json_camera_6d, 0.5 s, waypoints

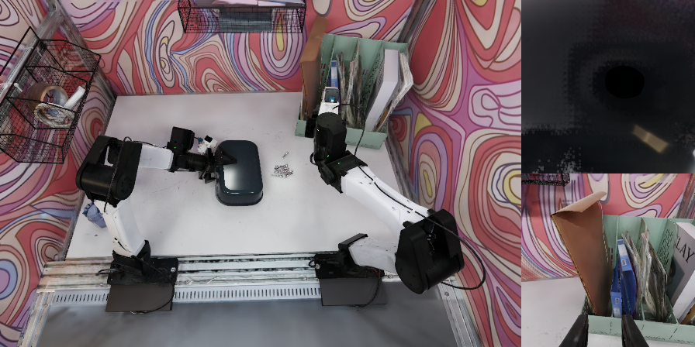R 182 -182 806, 13 -76 64, 99 10 -9, 28. L -113 -19 972, 89 16 43, 45 -53 -72, 91. Camera 882, -1 -51 -86
{"right": {"position": [0.182, -0.182, 0.806], "rotation": [-0.008, -0.645, -0.764, 0.991, 0.096, -0.091], "gripper": 0.028}, "left": {"position": [-0.113, -0.019, 0.972], "rotation": [-0.112, -0.836, 0.538, 0.449, -0.526, -0.723], "gripper": 0.091}}

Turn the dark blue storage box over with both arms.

{"right": {"position": [0.183, -0.179, 0.810], "rotation": [0.005, -0.658, -0.753, 0.993, 0.095, -0.076], "gripper": 0.028}, "left": {"position": [-0.113, -0.019, 0.972], "rotation": [-0.112, -0.836, 0.538, 0.450, -0.525, -0.722], "gripper": 0.092}}
